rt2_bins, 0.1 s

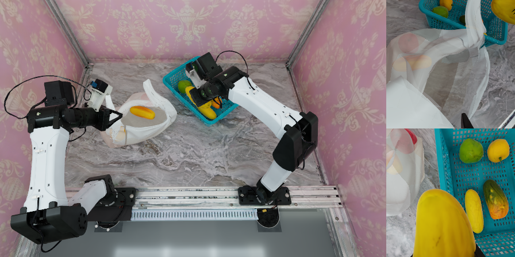R 336 -44 221, 44 29 -85, 57 -82 2, 42. L 227 239 259, 51 -54 -67, -53 -81 25, 20. Camera -164 -15 872, 48 -1 -88, -1 -100 1

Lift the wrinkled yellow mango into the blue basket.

0 146 121 120 121 134 128 154 128 128 128 128 128 128 226
